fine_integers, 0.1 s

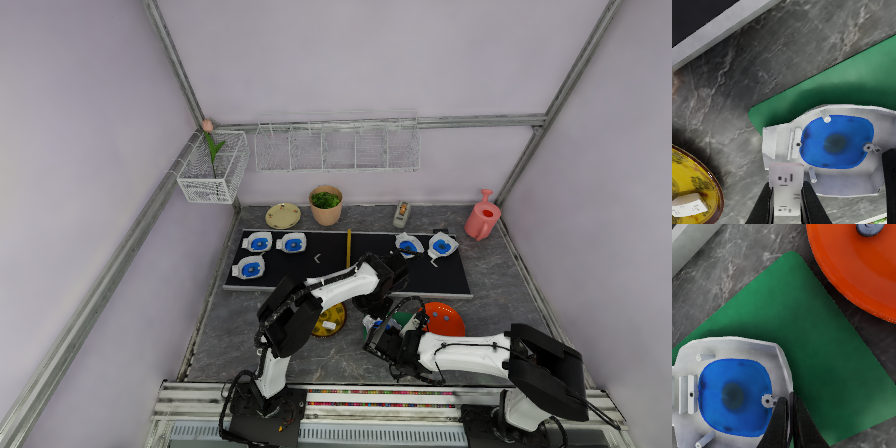R 186 -46 27, 52 -5 -85, -52 -81 -28, 5. L 242 36 73, -1 -1 -100, -46 -89 2, 17. Camera -100 89 894, 64 8 -76, 9 -100 -3
18585,-4571,2686,-27563,9233,-8037,497,24229,3560,7313,30355,-7480,-84,1749

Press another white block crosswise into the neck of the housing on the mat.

18679,-5536,2552,-27760,9297,-8576,0,24123,2879,6151,30041,-9138,-289,0
